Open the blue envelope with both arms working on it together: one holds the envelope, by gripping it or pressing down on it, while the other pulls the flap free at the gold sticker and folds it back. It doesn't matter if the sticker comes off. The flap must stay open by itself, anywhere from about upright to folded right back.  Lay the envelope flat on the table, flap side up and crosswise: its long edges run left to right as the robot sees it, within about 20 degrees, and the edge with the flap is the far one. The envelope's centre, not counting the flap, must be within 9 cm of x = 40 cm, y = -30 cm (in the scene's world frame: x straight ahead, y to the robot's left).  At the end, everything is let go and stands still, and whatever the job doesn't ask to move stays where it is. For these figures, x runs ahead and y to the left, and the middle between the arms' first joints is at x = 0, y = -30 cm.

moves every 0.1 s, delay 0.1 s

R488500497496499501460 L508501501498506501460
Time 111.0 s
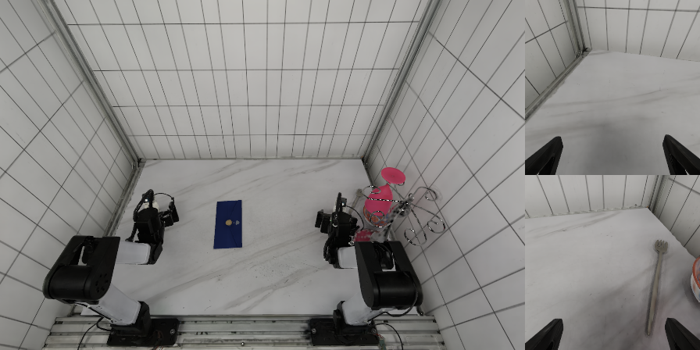C549 R569699377522543587597496477093 L398693382472534590596501529093

R476500494492498502460 L516502503496511502460
R461499489486497502470 L527503505493519504460
R453495488484497503490 L535501507491525505460
R447499483479498504495 L545498510491532506460
R445507477474500503500 L551496511490536506475
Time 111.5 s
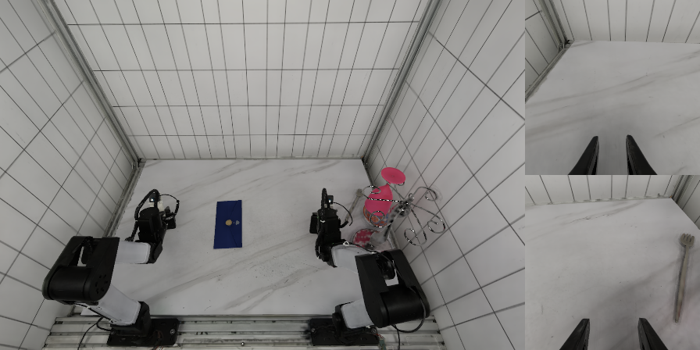C549 R554697375513553584599497486044 L404697382486542590599505513016

R441513471469500503500 L556500510488540507493
R440515468467500502500 L560504508486543508500
R439520465464500501500 L562507505485545508500
R439523462463500500500 L563513503484546509500
R437523461463499500500 L563521498482546509500
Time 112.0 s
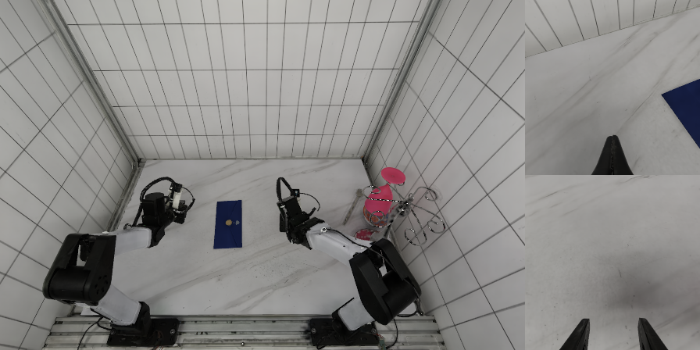C549 R523697370502577563600500497044 L423695388522554581594512467000

R437521460463498501500 L561523495481546509500
R439520461465498501500 L558521493481544508500
R442519461466498501500 L555519492482543507500
R447517463468498501500 L549518489483540506500
R452516465470498501500 L544518486483537506500
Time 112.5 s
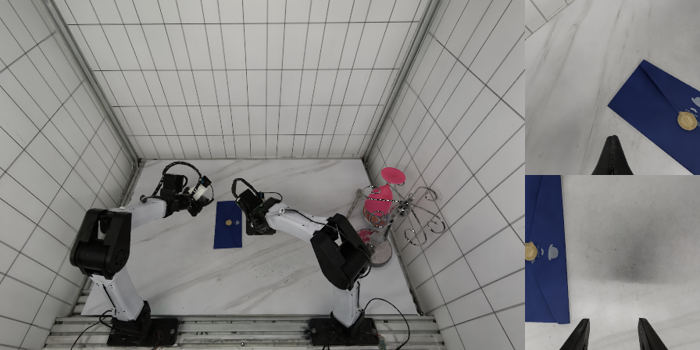C549 R493703361494595530600505505044 L445700393550571550563510423000

R461513468474498500500 L536517483484532505500
R468512470477498499500 L531515483486528504500
R484508476483499498500 L520511482489519502500
R496506481488500497500 L511508483491512500500
R505504486491501496500 L505504485493507499500
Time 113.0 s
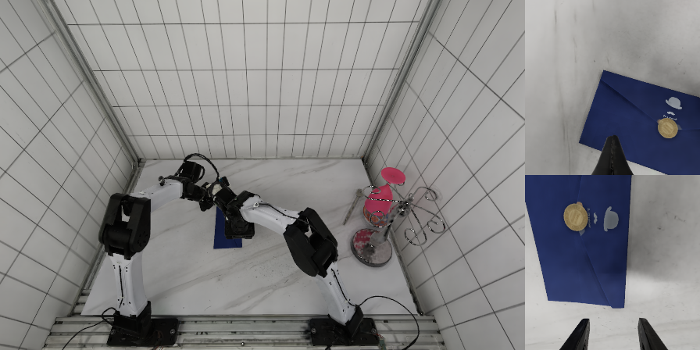C549 R476706355489599507599511507044 L456705393556579523535503406000

R505502490494501496500 L504501490496505498500
R504502493496501497500 L505500494497504498500
R504504494496501497500 L505500495497503497500
R504504495497501497500 L504500497498502498500
R502503496498501498500 L503500498
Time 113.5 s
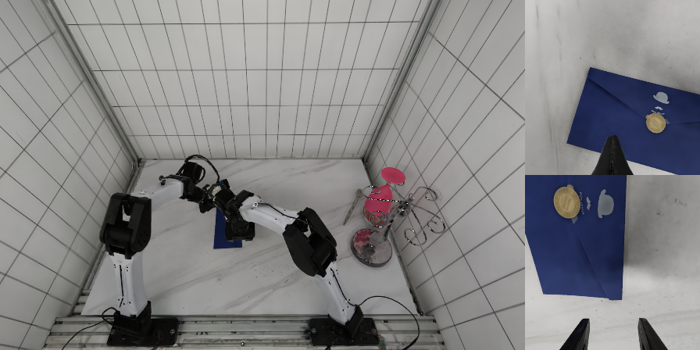C549 R477707353491600503599509506044 L457705390557580518531499405000

R501501498 L502500499
hold
hold
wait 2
R497505502 L503509505500500500506
R495511504 L506518509
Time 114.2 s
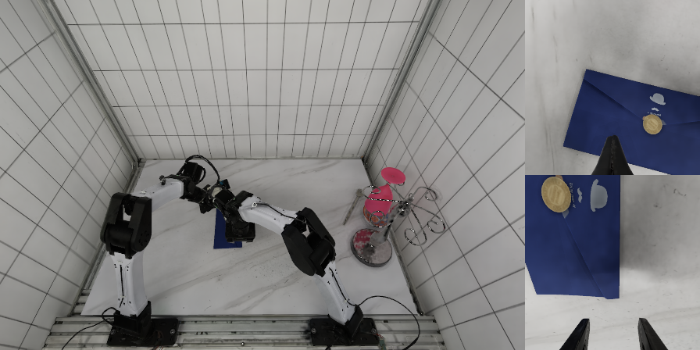C549 R478707352493600501600507505044 L457705390558580516530498405000

R493516505500499501500 L508524512
R492518505 L508523512
R492515505 L507516512
R494508505 L504506511503499499500
R495508504 L501504509503498499500
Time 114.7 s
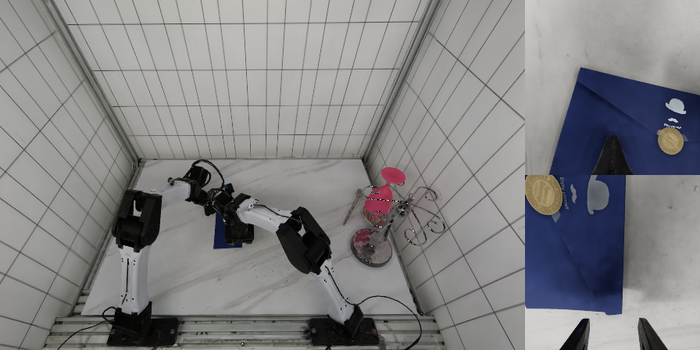C549 R477713353494600500600506505044 L460715392558580514528496404000

R496509504 L500505506503498499500
R497512503 L499508504
R499514501 L498512501
R501513500 L498513498
R502514498 L497514495
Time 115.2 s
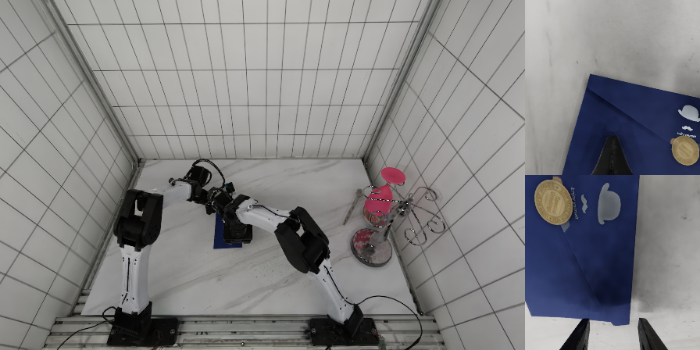C549 R475714354491600502599509505044 L461715394559579517528500404000

R503515498 L496515493
R503515498 L496514493
R503513498499499499495 L495514493497498501500
R503510498499499499495 L494514492496498502500
R503508498500499499492 L494514492496498502500
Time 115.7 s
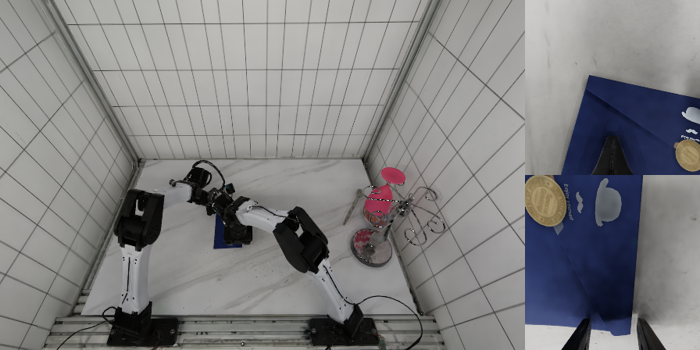C549 R475717354491600502599509505041 L462716395561577518528501404000

R503508498500499499492 L494514492496498502500
R503508498499499499492 L494514492496498502500
R502506498499499499492 L494514492496498502500
R502505498499499499492 L494513492496498503500
R502505498499499499492 L494513492496498503500
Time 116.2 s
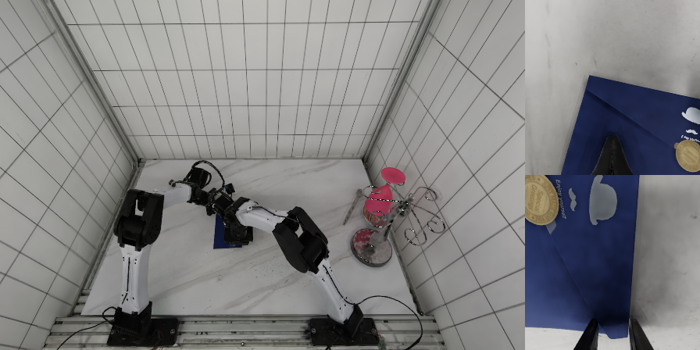C549 R476717354492600502600508505026 L462716395562577518528500404000

R501505498499499499492 L494513492496498504500
R501504498499499499492 L494513492496498504500
R501504498499499500495 L494513492496498504500
R501504498499499500495 L494513492496498504500
R501504498499499499506 L494513492496498504500
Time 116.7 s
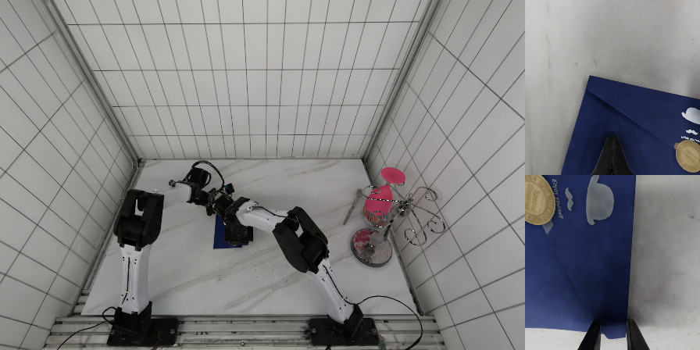C549 R476717354492600502600508505023 L462716395562576518528500404000

R501504498 L494513492496498504500
R501504498 L494513492496498504500
R501504498 L494513492496498504500
R501504498 L494513492496498504500
R501504498 L494513492496498504500
R501504498 L494513492496498504500
R501504498 L494513492496498504500
R501504498 L494513492496498504500
R501504498 L494513492496498504500
R501504498 L494513492496498504500
R501504498 L494513492496498504500
R501504498 L494513492496498504500
R501502499499500505500 L494513492496498504500
R500501500499500511500 L494513492496498504500
R500500500498500517500 L494513492496498504500
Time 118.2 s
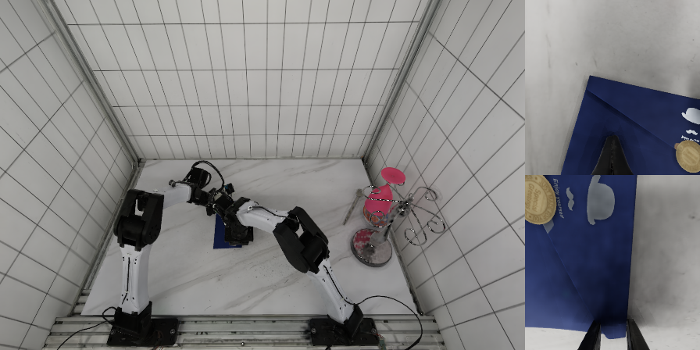C549 R476717354490600503599509506023 L462716395562576518528500404000

R498499500497500521500 L494513492496498504500
R498498499497500522500 L494513492496498504500
R498498499497500522500 L494513492496498504500
R498498499497500518500 L493513492496498504500
R498498499498500514500 L493513492496498504500
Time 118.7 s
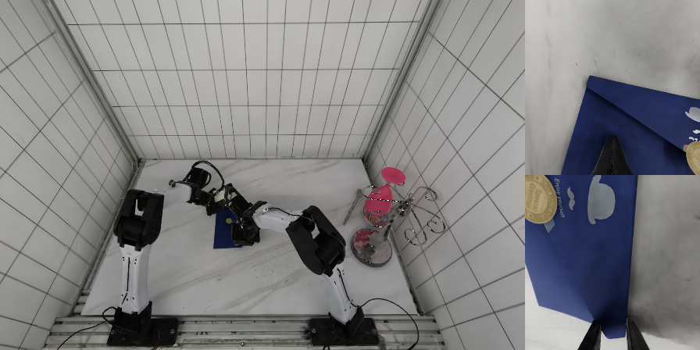C549 R476717354465594501594535506023 L462716395562576518528500404000

R499496501500501506514 L494513492496498504500
R501495503503503498511 L493513492496498505500
R504496503507505489516 L493513492496498505500
R509498504511507481509 L494513492496498505500
R511498506514507476510 L493513492496498505500
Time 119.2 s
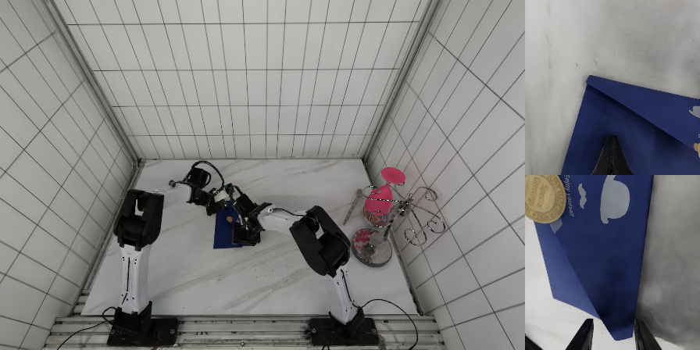C549 R474715354459591502591541507040 L462716395562576518528500404000

R514498509515508474505 L493513492496498505500
R514496511516508473500 L493513492496498505500
R516495514517508473500 L494513492496498505500
R518493515517508475500 L493513492496498505500
R519490517517507477500 L493513492496498505500
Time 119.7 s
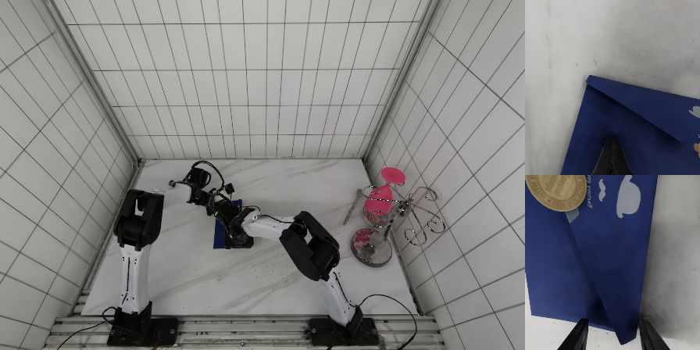C549 R474717353485597518598513511047 L462716395562576518528500404000

R519487517515507483495 L494513492496498505500
R517485517514506488495 L494513492496498505500
R518484518512506496492 L493513492496498505500
R518485517510506503495 L493513492496498505500
R516486515507505509492 L493513492496498505500
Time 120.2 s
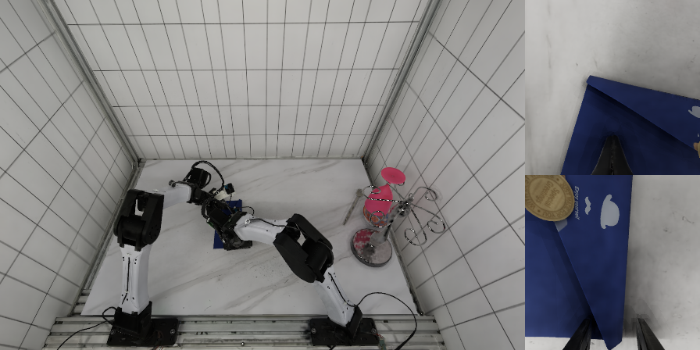C549 R477717355499595530599498511039 L462716395562576518528500404000

R517487514505505512494 L493513492496498505500
R511488513504505513492 L493513492496498505500
R506490511503504513492 L493513492496498505500
R500490510503504512492 L494512493496499505500
R495492508502503511492 L494511493496499505500
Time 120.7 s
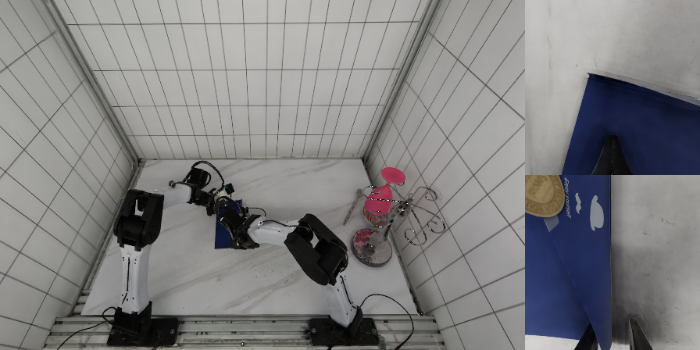C549 R481717356487594532599511508025 L462716395563576519528501404000

R492492508502502510492 L494511493496499505500
R494492507501502508492 L494511493496499505500
R496492505501502506492 L494511493496499505500
R498492504500503504493 L494511493496499505500
R499492503500503503495 L494511493496499505500
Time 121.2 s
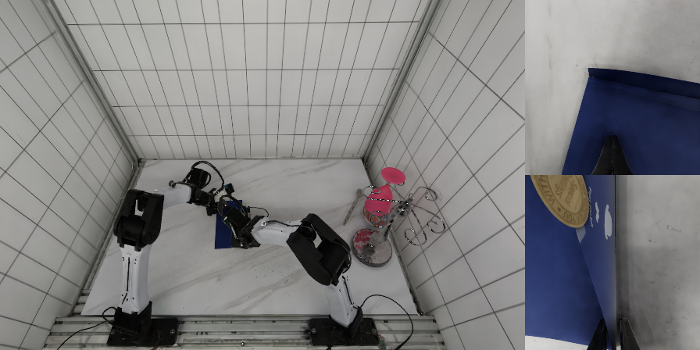C549 R479717358481592534598518508010 L462716395563576519528501404000

R500492503500503502495 L494511493496499505500
R500492503501502502495 L494511493496499505500
R498493503501501502495 L494511493496499505500
R498493503 L494511493496499505500
R498493503 L494511493496499505500
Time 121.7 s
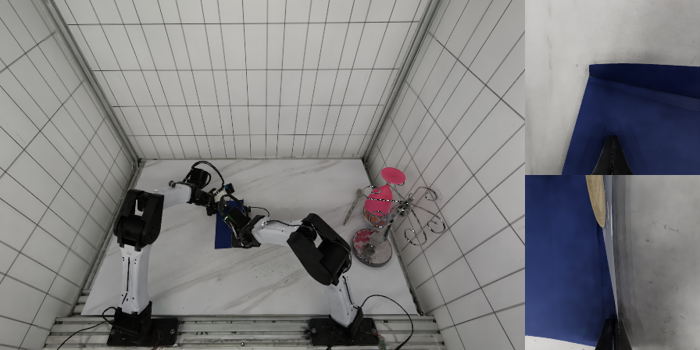C549 R480717358481592533598518507002 L462716395563576519528501404000

R498493503 L494511493496499505500
R498493503501501502506 L494511493496499505500
R498494503 L494511493496499505500
R498494503 L494511493496499505500
R498494503 L494511493496499505500
R498494503 L494511493496499505500
R499495503 L494511493496499505500
R499496502 L494511493496499505500
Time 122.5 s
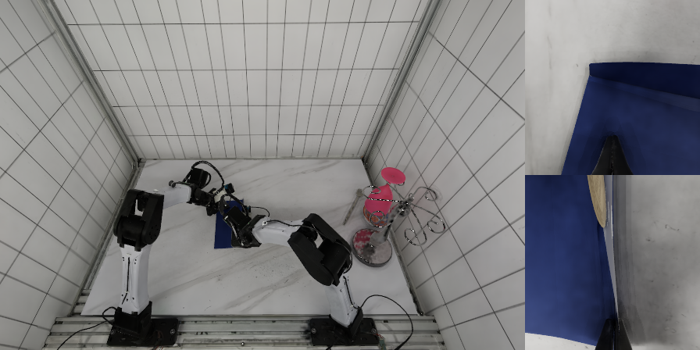C549 R479716357480592533598519506003 L462716395563576519528501404000

R499497502 L494512493496499505500
R499498502 L494511493496499505500
R499499502 L494511493496499504500
R499499502 L494511493496499504500
R499499502 L494511493496499505500
R499499502 L494511493496499505500
R499499502 L494511493496499504500
R499499502 L494511493496499504500
R499499502 L494511493496499505500
R499499502 L494511493496499505500
R499499502 L494512493496499504500
R499500501 L497497496496499504504
R500500500 L500482500496499504500
R500498500 L500470500496499504500
R500497500 L499458500497499503500
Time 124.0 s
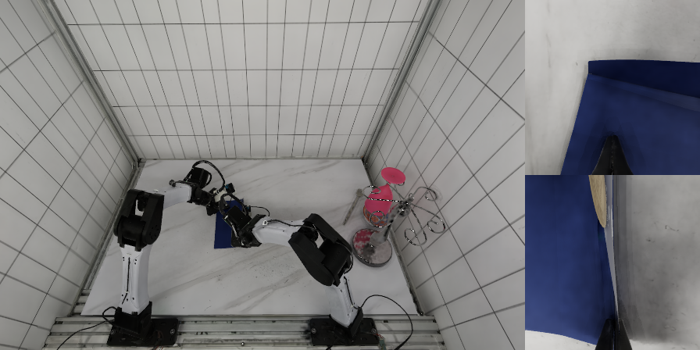C549 R479715358479592533598520506003 L461716394560578517529499404000

R504496502501496500500 L500450501501497500500
R507495503500492499500 L501441503504495498500
R513496506500484498500 L501437501507492496540
R516499506499476498500 L500437499509489496540
R518502507498468497500 L498447493509486496540
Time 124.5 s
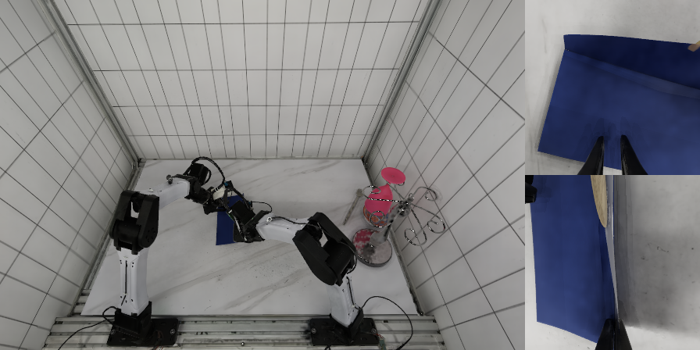C549 R482712363475591534597522512003 L458708388554583514536493407039

R520505506498462497500 L497455492509483496540
R521506506498455497500 L496460493510481496540
R520507506497451498500 L495461495511479495526
R520509505497447498500 L495462498513478495510
R521517502495445497500 L495462499513477495500
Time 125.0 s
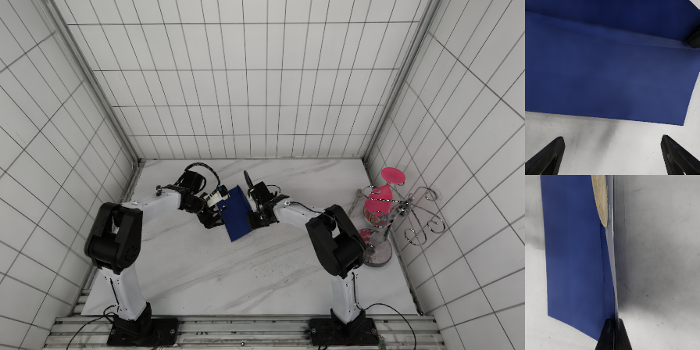C549 R491708374464589527586521546003 L454705377547586522554492416090

R523525495493443495500 L496463501513477495500
R524527490491443495500 L496464502513478495500
R523524487490446496500 L497465503513480494500
R522521484489448497500 L497466504513481494500
R520522480488453498500 L499467508513484494500
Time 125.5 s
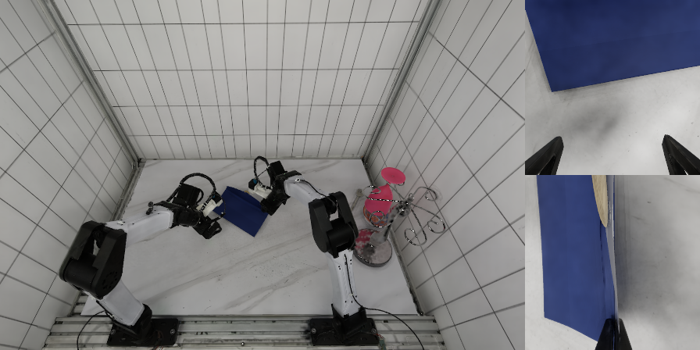C549 R500708387459591508549514586003 L450704368537586535574496433092

R518523477487458498500 L501467511513487494500
R514525472486466499500 L504467515513492494500
R511526470485472499500 L505468517512495494500
R506524468485480500500 L507468518512498494500
R502521469485487501500 L508468517512499494500
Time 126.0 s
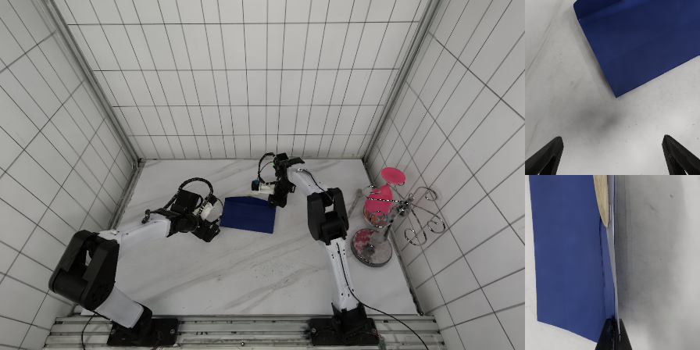C549 R507710392463593494512512599003 L448703366531586540582498443092

R500518470486491501500 L508468517512500494500
R499517473487494501500 L509469516512500494500
R498517475487496501500 L508472515510501495500
R498518475487496501500 L507480511507501496500
R498516478488497501500 L505489507504501498500
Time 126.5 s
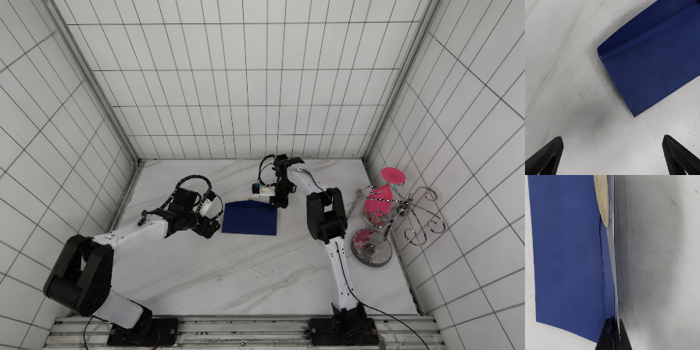C549 R507711389464592488505515599003 L449698369533582547582500443092

R499511483491498501500 L504492505
R499504489495499501500 L503494504
R499500494 L502496502
R500500497 L502498500
hold
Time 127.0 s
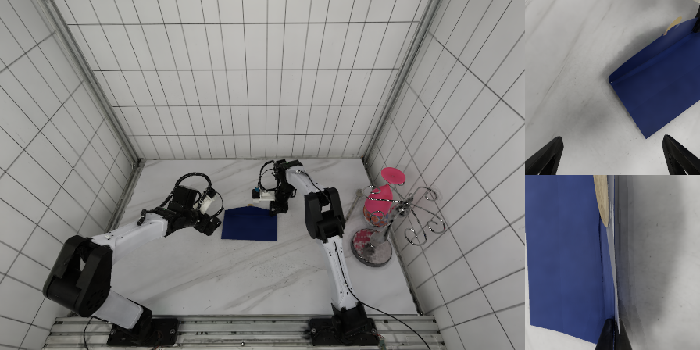C549 R507715385463590479503524597003 L450695370534580550582500443092

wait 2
R500498501
R500498501
R500498502
R500498502
R500497502
R500497502
R500496503501500500521
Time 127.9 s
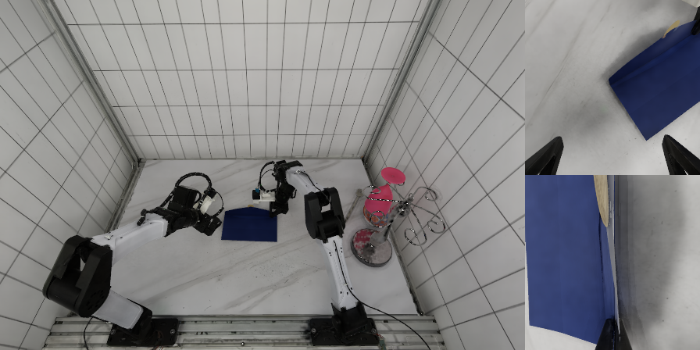C549 R507715384463590478503525597003 L450695370535580550582500443092

R500495504501500500521
R501489505504500500535
R503484506507500499523
R510473504512500499534
R517461504516500499523
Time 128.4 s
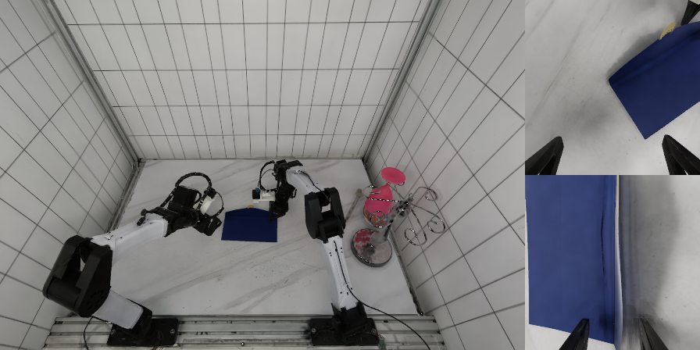C549 R507714384463590478503524597050 L450695370535580549582500443092

R527453501518499499536
R536453500519500499525
R535468497515500499513
R529482496512499498500
R519492499510498498500
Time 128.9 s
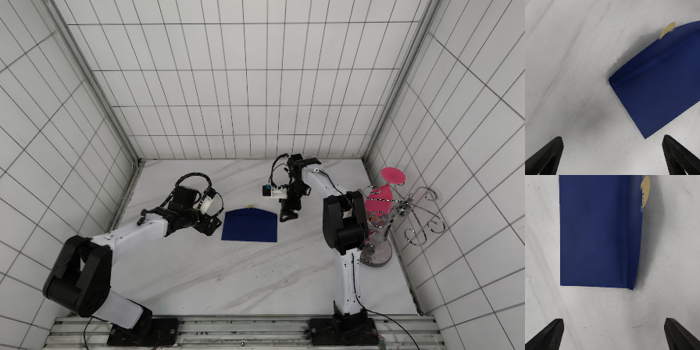C549 R518698380462592493504509600091 L450695370535580549582500443092

R515497499508498497500
R512495501507499498500
R511493502508499498500
R509493504507499498500
R510493503507500498500
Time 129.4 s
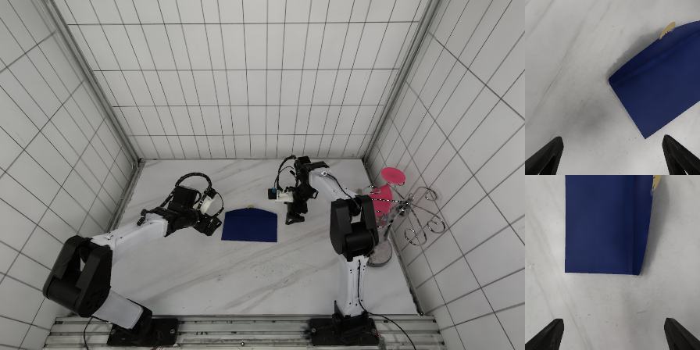C549 R522698376462592496502505600091 L450695370535580549582500443092

R510494503506500498500
R511495501506500498500
R510494503506500498500
R508495504505500498500
R506496505505500498500
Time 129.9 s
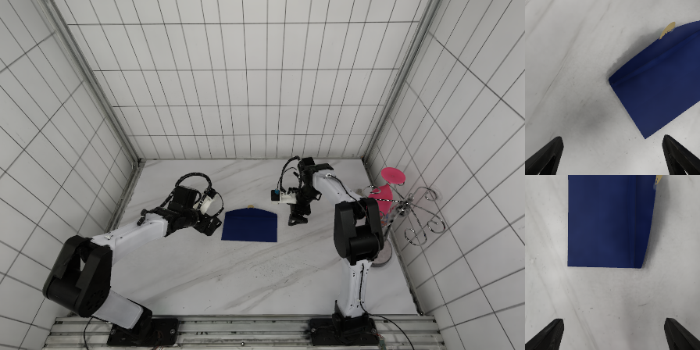C549 R524697375462592499502502600091 L450695370535580549582500443092

R505497505504500498500
R505497505504500498500
R504496505504500498500
R504496505504500498500
R504497504504500498500
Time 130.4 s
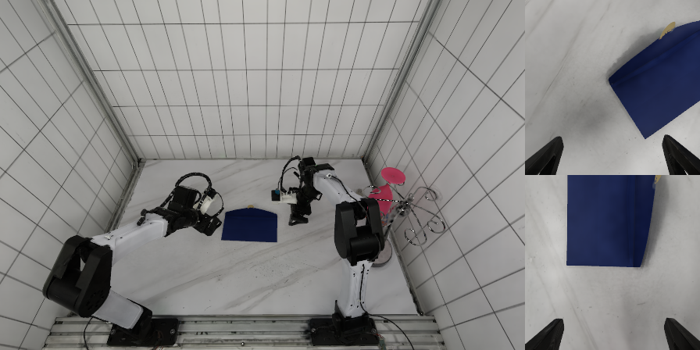C549 R525696375462593500502501600091 L450695370535580549582500443092

R503498503503500498500
R502499502
hold
hold
hold
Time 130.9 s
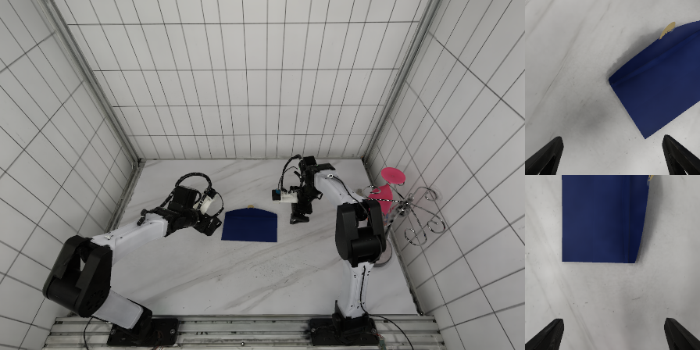C549 R526696376464593503502498600091 L450695370535580549582500443092

hold
hold
hold
hold
hold
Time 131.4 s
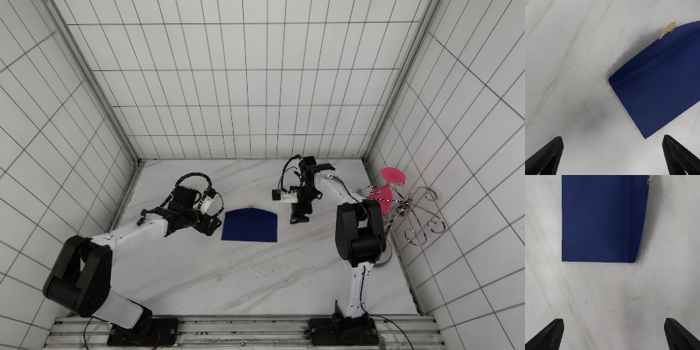C549 R526696376464593503502498600091 L450695370535580549582500443092

hold
hold
hold
hold
hold
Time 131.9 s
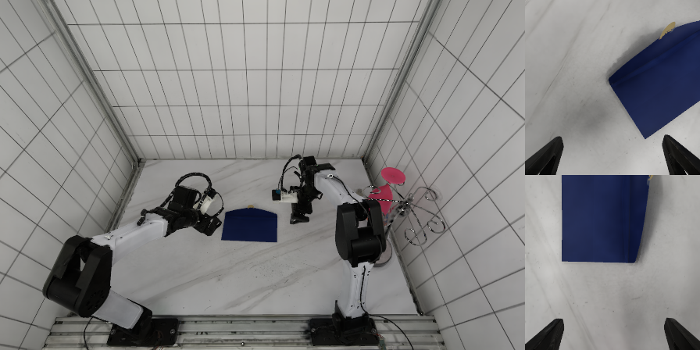C549 R526696376464593503502498600091 L450695370535580549582500443092

hold
hold
hold
hold
hold
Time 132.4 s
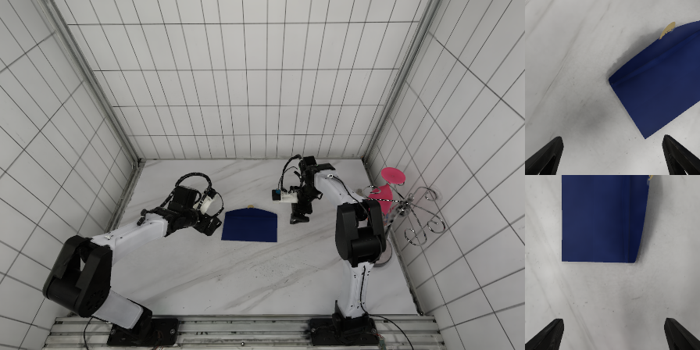C549 R526696376464593503502498600091 L450695370535580549582500443092

done
